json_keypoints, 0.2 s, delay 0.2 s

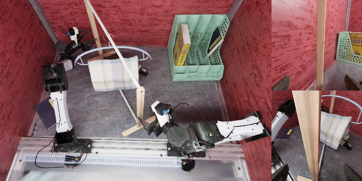R 96 -88 323, 69 67 -26, 70 -72 1, 91. L 621 272 222, 59 -78 19, -80 -60 1, 91. Camera -146 -41 941, 48 2 -88, 4 -100 0
{"right": {"points": [12.4, -168.2, 354.2, 57.0, -47.9, 321.8, 134.5, -127.6, 323.3]}, "left": {"points": [549.9, 366.0, 199.3, 576.7, 238.6, 222.8, 665.4, 305.6, 221.8]}}

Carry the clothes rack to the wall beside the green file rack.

{"right": {"points": [17.2, -120.9, 325.8, 87.8, -9.4, 317.6, 148.0, -102.8, 319.4]}, "left": {"points": [576.2, 340.9, 199.5, 589.6, 212.3, 227.3, 684.8, 269.6, 224.2]}}
